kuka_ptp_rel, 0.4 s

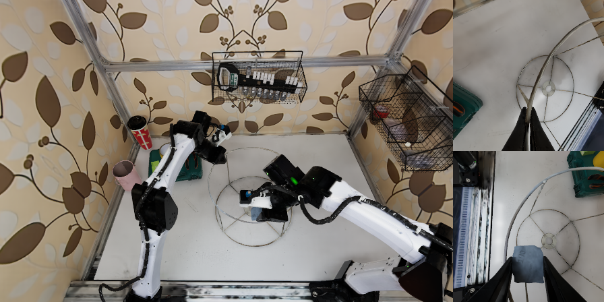R joints 41 78 73 -59 -17 -41, 208 -61 216, 13 49 -86, 99 -10 10, 43. L joints -24 133 138 -75 25 15, 446 36 191, 12 -51 -85, -70 -65 29, 4. Camera -107 42 879, 66 -3 -75, -9 -100 -4

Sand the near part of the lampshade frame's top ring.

R: PTP_REL {A1 -11.71, A2 0.17, A3 0.70, A4 -6.99, A5 -6.68, A6 -21.72}
R: GRIP(0.0)
L: PTP_REL {A1 0.09, A2 -0.20, A3 -0.36, A4 0.31, A5 0.18, A6 -0.16}
L: GRIP(0.0)
